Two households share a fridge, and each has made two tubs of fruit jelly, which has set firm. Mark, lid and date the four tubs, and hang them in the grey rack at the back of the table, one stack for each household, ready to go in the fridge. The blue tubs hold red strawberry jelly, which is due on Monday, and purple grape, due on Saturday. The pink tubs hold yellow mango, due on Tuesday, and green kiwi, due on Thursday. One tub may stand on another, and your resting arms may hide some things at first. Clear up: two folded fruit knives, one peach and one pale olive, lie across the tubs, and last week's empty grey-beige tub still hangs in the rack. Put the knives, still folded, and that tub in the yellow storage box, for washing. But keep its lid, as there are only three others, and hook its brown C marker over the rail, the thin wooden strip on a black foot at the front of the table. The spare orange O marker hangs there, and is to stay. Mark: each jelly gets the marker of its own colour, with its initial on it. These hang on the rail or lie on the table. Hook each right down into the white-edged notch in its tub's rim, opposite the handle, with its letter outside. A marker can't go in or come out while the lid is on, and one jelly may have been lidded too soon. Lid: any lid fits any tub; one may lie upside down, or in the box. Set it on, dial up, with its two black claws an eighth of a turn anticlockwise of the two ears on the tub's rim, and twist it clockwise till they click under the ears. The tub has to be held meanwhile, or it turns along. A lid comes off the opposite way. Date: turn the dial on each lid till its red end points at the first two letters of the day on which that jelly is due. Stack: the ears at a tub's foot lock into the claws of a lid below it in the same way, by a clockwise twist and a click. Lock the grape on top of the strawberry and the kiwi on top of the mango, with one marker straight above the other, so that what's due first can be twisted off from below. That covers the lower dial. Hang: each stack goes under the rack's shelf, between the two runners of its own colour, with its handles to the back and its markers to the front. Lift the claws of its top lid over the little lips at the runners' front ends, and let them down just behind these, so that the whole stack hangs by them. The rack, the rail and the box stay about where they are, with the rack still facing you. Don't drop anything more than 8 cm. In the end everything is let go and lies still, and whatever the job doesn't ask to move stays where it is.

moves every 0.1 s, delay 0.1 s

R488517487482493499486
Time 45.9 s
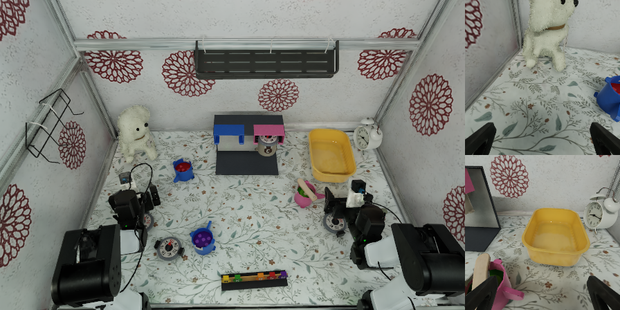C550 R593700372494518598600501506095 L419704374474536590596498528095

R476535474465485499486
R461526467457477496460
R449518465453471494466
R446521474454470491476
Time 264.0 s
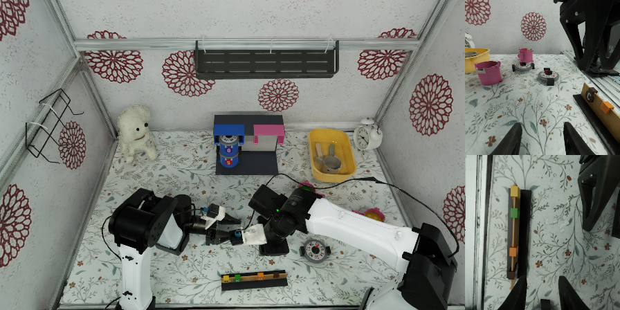C550 R519698318472596498486498599036 L507707339600506493493499400041

R456517465498507501500
R472520483499507500500
R484521495500507500500
R495517501500505499500
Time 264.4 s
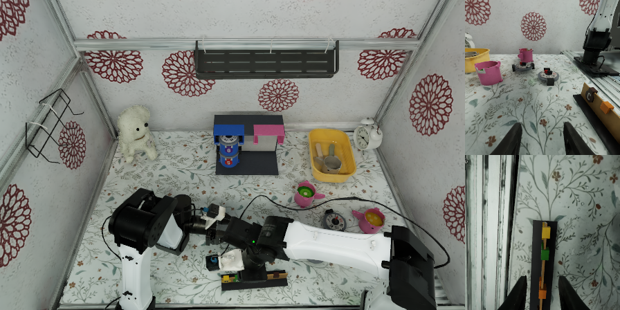C550 R507705306473596497489500599036 L507707339600506493493499400041

R502515500500503498500
R503508499
R502503498
hold
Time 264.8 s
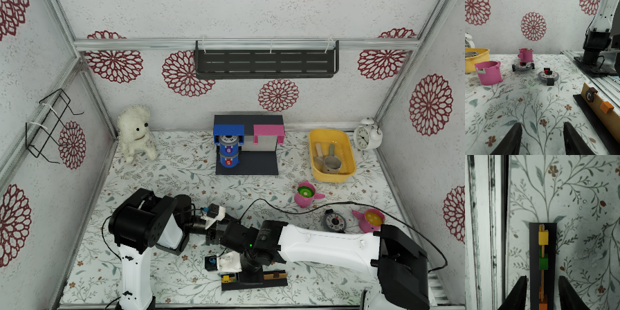C550 R507710307474597498493500600036 L507707339600506493493499400041

R501499499
R502499498
R502499498
R502499498
R502499498
R502499498
R502499498
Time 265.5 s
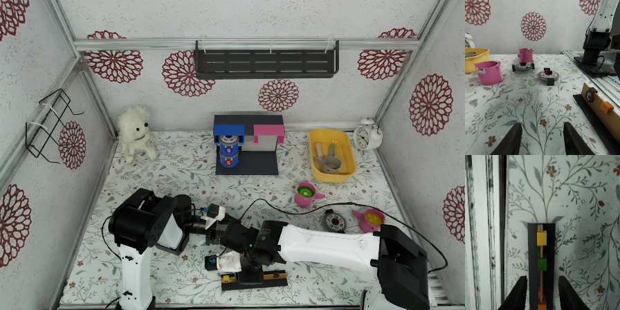C550 R507710307474597498493500600036 L507707339600506493493499400041

R501499499
hold
hold
hold
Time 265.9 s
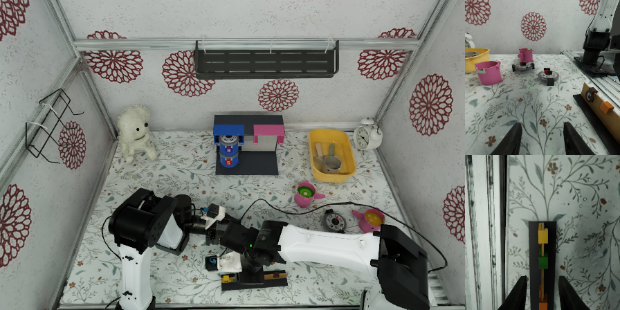C550 R508710307475597498493500600036 L507707339600506493493499400041

hold
R494506501500499502500
R488514503501499503500
R488519502
R491524501500499501500
R495522500499500499500
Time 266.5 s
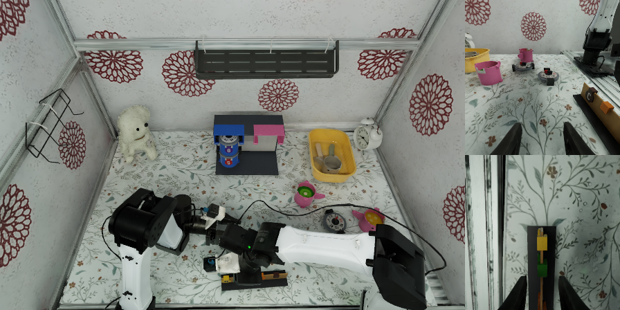C550 R506712307474596498493500600036 L507707339600506493493499400041

R497517501
R497512501
R498508500
R497506500
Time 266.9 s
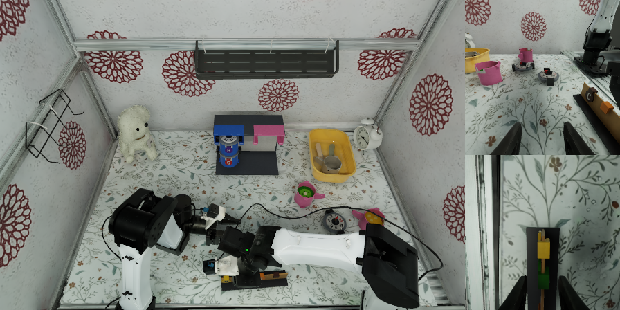C550 R506716307475597498493500600036 L507707339600506493493499400041

R497506500
R498506500
R498506501
R499505500
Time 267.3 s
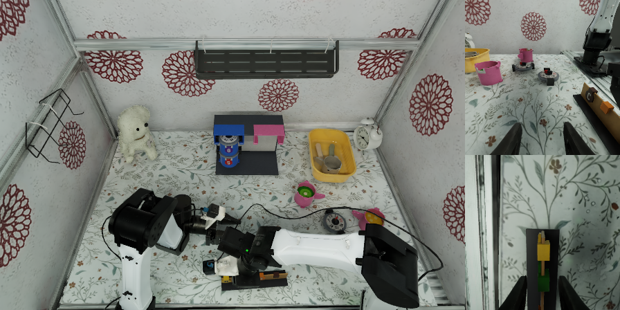C550 R505717307474597498493500600036 L507707339600506493493499400041

R500504500
hold
hold
hold
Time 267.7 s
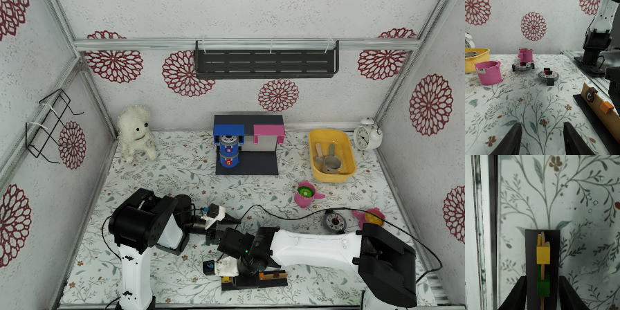C550 R505718307475597498493500600036 L507707339600506493493499400041

hold
R500499500500500500464
R500499500500500500464
R500499500500500500485
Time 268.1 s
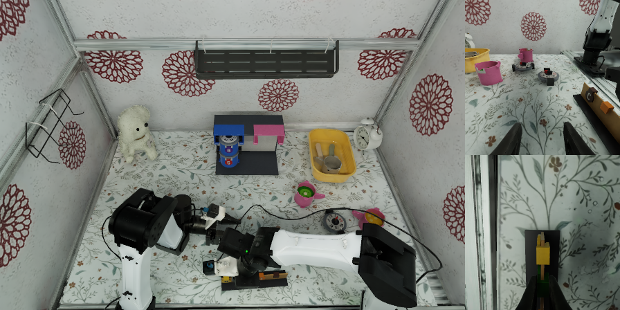C550 R505718307474597498493500600013 L507707339600506493493499400041

R500499500500500500490
R500500500500500500490
R500499500500500500490
R503480499
R507460498499501499490
R511446503500508500490
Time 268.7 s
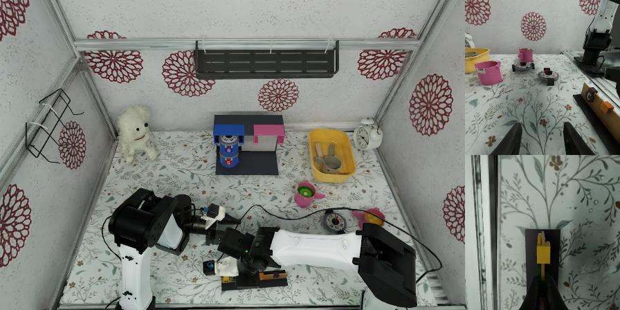C550 R506717307476597498493501600010 L507707339600506493493499400041

R514437508501514502490
R536447516501526501490
R558461524501536499490
R574472539500545498490
